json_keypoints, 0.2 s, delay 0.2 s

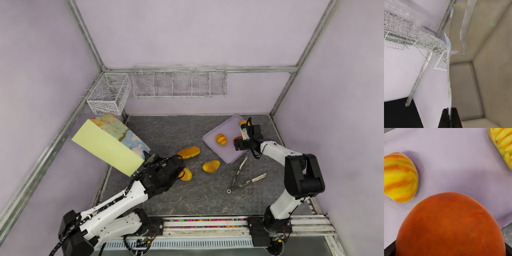R 429 -249 84, 58 10 -81, 17 -99 0, 87. L 247 273 284, 79 60 -9, -57 69 -45, 3. Camera -114 68 900, 64 -1 -77, -2 -100 0
{"right": {"points": [359.2, -260.8, 181.5, 419.9, -196.7, 84.2, 437.7, -302.0, 84.5]}, "left": {"points": [151.3, 201.1, 294.4, 240.2, 280.9, 278.8, 253.1, 265.4, 289.1]}}

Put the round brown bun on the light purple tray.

{"right": {"points": [386.7, -257.2, 129.5, 448.8, -195.0, 33.1, 465.8, -295.8, 33.2]}, "left": {"points": [157.8, 213.0, 322.5, 249.3, 282.3, 286.0, 260.1, 272.2, 299.6]}}
